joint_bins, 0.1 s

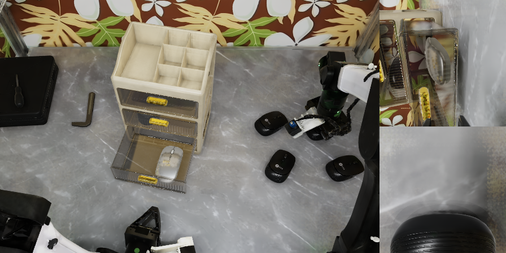R joints -6 118 83 -48 8 -116, 402 -367 18, 9 -16 -98, 94 33 3, 59. L joints -96 91 15 16 -74 32, 139 84 56, 94 -23 -25, -24 7 -97, 21. Camera -125 4 779, 57 0 -82, 0 -100 0

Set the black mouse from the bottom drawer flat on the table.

128 128 128 129 129 128 145 128 128 128 128 128 128 56
